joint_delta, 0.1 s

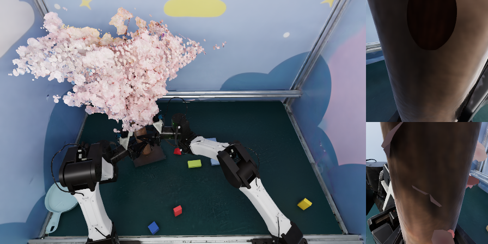R joints 42 147 113 34 -45 1, 423 228 151, 6 100 -2, 100 -6 -5, 52. L joints 10 118 38 74 58 1, 421 229 100, 66 -75 -6, -74 -66 8, 51. Camera -112 56 876, 63 -1 -77, -1 -100 0

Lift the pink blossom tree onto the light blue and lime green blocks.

R500497500519500502459 L501499503532501506458
